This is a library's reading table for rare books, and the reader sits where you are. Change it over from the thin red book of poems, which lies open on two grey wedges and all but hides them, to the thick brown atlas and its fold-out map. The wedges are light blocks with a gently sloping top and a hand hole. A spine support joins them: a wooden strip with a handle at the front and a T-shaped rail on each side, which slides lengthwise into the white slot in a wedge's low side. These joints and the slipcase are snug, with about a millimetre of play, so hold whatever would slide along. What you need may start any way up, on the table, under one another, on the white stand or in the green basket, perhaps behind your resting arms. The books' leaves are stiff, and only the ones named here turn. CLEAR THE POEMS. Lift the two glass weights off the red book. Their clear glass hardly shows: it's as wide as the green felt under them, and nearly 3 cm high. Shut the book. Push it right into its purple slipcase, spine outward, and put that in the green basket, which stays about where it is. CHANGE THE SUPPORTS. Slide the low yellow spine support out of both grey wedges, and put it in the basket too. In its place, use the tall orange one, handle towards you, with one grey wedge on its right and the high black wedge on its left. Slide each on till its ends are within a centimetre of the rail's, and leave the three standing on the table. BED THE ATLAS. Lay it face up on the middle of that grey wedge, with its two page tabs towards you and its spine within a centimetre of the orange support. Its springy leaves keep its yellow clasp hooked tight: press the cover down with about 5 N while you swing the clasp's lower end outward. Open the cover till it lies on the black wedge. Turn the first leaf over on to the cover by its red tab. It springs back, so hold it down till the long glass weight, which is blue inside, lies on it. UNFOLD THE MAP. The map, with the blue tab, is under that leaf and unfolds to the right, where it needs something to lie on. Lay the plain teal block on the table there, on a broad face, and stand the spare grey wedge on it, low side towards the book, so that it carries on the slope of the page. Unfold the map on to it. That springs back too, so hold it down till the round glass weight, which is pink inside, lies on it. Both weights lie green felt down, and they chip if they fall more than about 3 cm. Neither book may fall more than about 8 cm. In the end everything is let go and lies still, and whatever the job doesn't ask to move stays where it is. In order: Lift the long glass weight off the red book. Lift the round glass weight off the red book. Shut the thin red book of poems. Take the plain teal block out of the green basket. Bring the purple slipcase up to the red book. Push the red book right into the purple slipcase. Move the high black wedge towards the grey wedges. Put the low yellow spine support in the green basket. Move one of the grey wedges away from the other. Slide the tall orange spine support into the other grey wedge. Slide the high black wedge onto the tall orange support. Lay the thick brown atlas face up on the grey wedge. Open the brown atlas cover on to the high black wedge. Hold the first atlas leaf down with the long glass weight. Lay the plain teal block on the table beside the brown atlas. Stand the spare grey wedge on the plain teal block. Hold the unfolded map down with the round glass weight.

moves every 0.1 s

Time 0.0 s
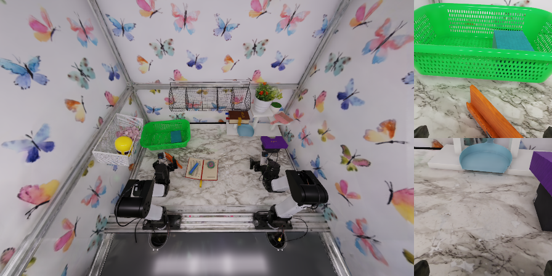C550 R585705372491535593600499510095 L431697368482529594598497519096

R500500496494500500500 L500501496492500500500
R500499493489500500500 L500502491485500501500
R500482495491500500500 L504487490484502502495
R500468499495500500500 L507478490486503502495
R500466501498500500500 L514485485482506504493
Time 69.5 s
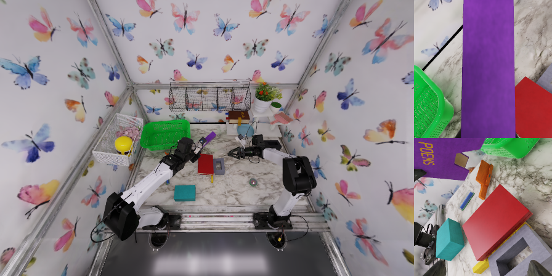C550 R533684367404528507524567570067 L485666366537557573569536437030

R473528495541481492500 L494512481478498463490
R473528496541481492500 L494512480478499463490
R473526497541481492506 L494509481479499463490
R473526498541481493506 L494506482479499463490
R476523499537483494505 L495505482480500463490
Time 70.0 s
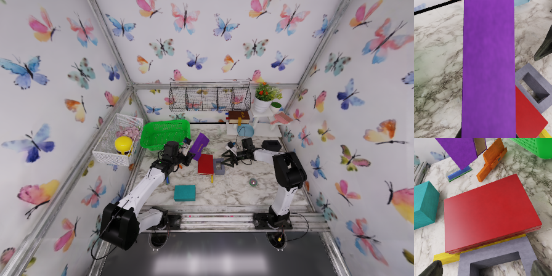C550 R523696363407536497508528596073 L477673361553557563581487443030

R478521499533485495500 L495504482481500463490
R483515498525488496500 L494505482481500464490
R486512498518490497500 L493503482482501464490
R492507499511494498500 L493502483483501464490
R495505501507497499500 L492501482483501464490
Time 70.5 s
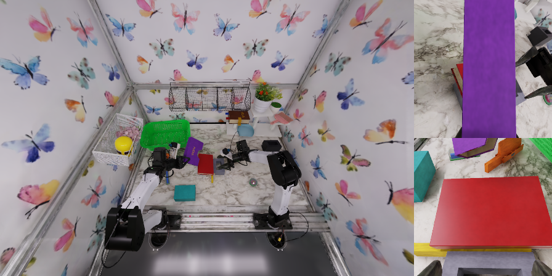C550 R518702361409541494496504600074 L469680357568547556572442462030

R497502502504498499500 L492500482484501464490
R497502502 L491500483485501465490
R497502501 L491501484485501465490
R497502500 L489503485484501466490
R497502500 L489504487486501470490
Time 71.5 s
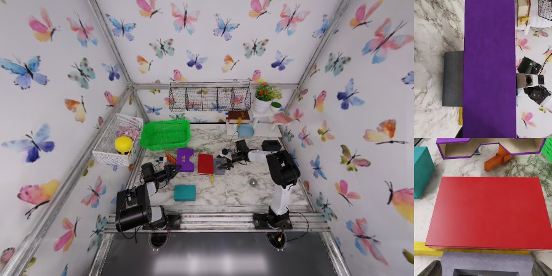C550 R518702361409542494494501600074 L457693350580521556526403500030

L505511499504503497490
L507508500505503498490
L509510498501504498490
L512514496497504497490
L509510496497504498490
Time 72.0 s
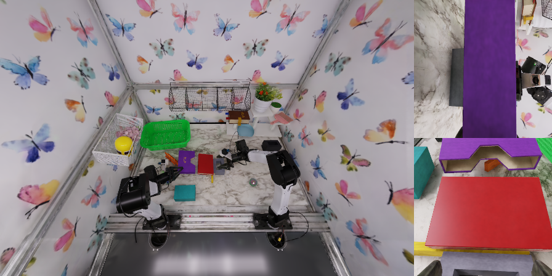C550 R518702361409542494494501600074 L459700350581519555522402502030

L506506496498503498490
L503501498
L503501498
L503502497
L503503496
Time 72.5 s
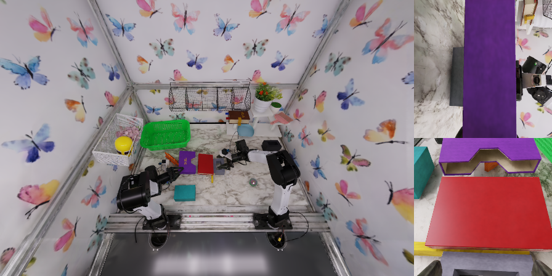C550 R518702361409542494494501600074 L459701350581519555521402502030

L503502496
L503502496
L503501497
L502500497
L501500498
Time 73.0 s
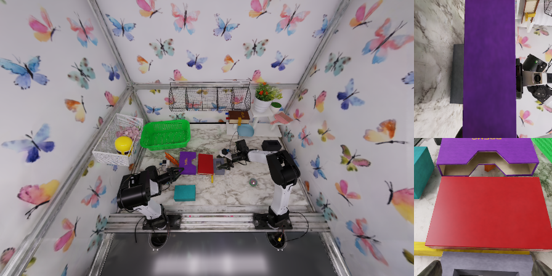C550 R518702361409542494494501600074 L460701349582519554521402503030

hold
hold
hold
hold
hold
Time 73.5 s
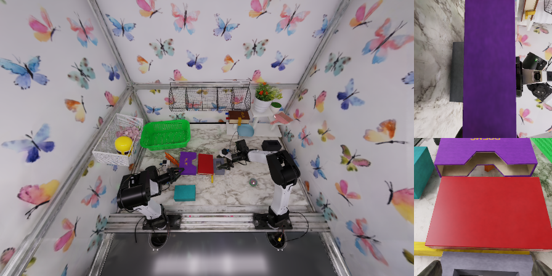C550 R518702361409542494494501600074 L460701349583519553520402503030

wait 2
L500499504502500501490
L500498507504501501490
L499498507504501501490
L500499508504502501490
L500498509505503501490
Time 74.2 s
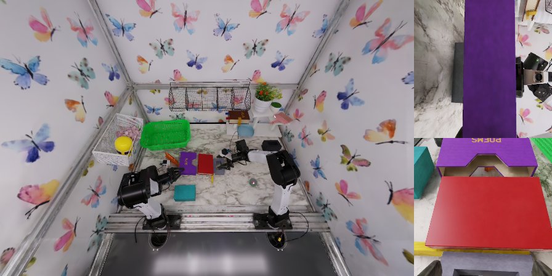C550 R518702361409542494494501600074 L460702350583519552520402503030

L501501508503503501490
L501503506502503500490
L502503504
L501502504
L501498504
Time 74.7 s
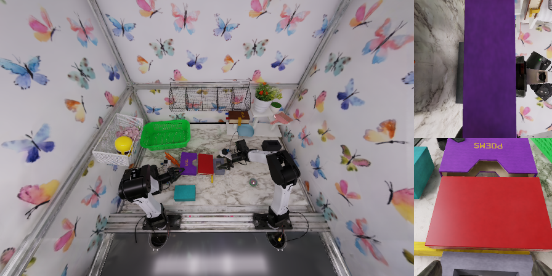C550 R518702361409542494494501600074 L460705350584519550520402504030

L501496504503501501490
L501496504503501501490
L500496504503501501490
L500496504
L500497503
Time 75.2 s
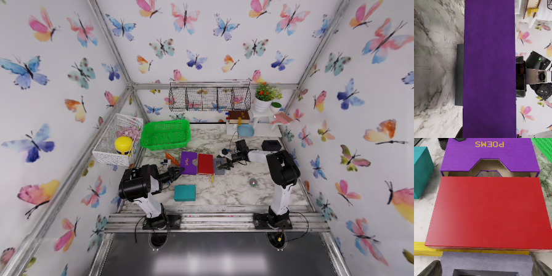C550 R518702361409542494494501600074 L460704351585518550520402501030

L500498502
hold
hold
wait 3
L502500500
L503499500501500501490
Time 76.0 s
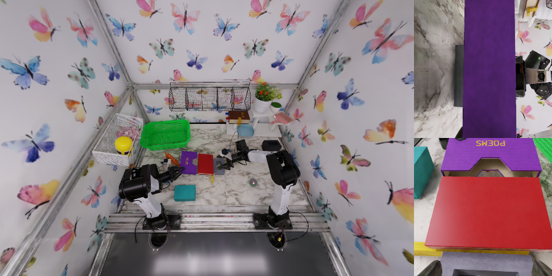C550 R518702361409542494494501600074 L461704352585518550521402500030

L504500500
L503500501
L503500501
L503501501
L503503501500497501490
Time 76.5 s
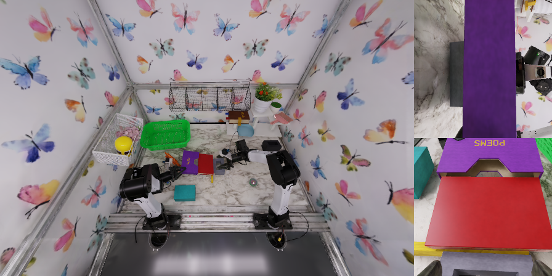C550 R518702361409542494494501600074 L463703351586517548521402498030

L504504501500497500490
L505506501498497500490
L505508500496498499490
L503508500495497500490
L501508499495497500490
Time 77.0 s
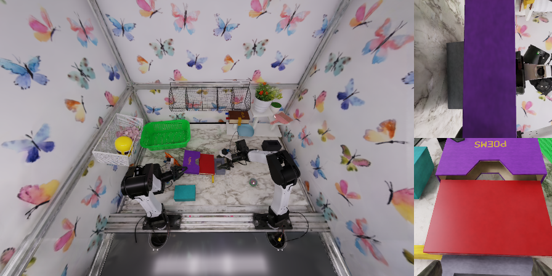C550 R518702361409542494494501600074 L465702352586517548521402496030

L500508499495497500490
L500508499495497500490
L500508499496497500490
L499508499496497500490
L499508499496497500490
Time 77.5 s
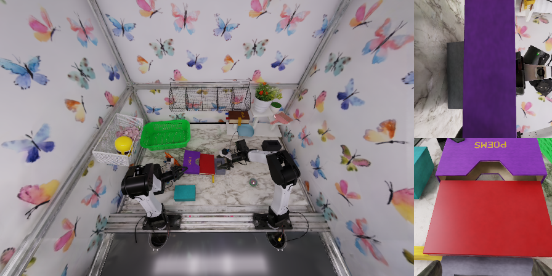C550 R518702361409542494494501600074 L465702352586517548521402497030

L499507499496498500490
L499507498496498500490
L499506499497499500490
L500506499497499501490
L500506499497499500490
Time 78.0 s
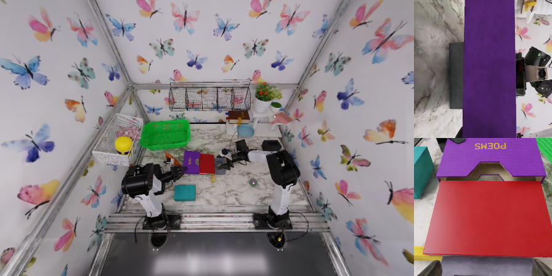C550 R518702361409542494494501600074 L465703352586517549521402497030

L500505498
L500504499497499500490
L500504499496499499490
L500504499496499499490
L496504497495500499490
L493505496493501498490
L490504496493500498490
